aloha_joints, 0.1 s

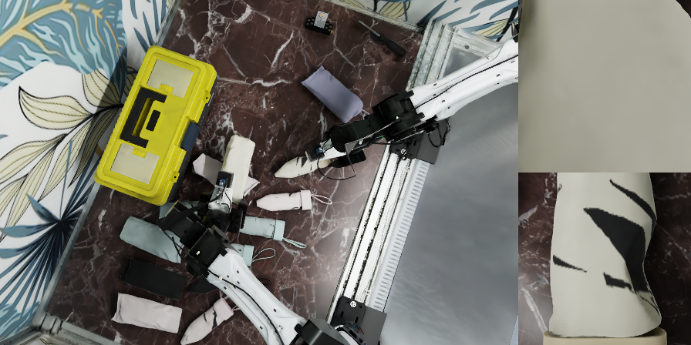R joints 42 68 31 -26 -1 2, 194 -126 48, 31 32 -89, 65 -76 -5, 51. L joints -19 119 92 -48 33 58, 395 69 84, 1 -59 -81, -99 -12 7, 66. Camera 312 72 909, 4 -11 -99, -94 -35 0
[-0.336, 2.073, 1.614, -0.835, 0.577, 1.009, 0.70, 0.731, 1.187, 0.540, -0.455, -0.022, 0.036, 0.54]

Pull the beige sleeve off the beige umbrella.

[-0.365, 1.949, 1.465, -0.634, 0.510, 0.784, 0.27, 0.894, 1.349, 0.581, -0.263, 0.248, 0.367, 0.11]
